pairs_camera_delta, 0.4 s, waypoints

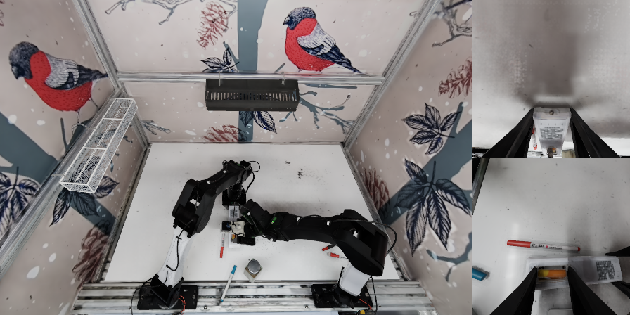R -8 309 839, -63 42 66, 0 -84 54, 42. L -12 226 947, -3 74 67, 100 1 4, 49. Camera 884, 2 -64 -76

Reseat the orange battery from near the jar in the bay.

R: position x=-4 y=-17 z=-2 rotation rx=+1.1 ry=+0.0 rz=+0.7 grip=-7 | L: position x=+9 y=-2 z=+11 rotation rx=+2.4 ry=+1.9 rz=-0.4 grip=-43
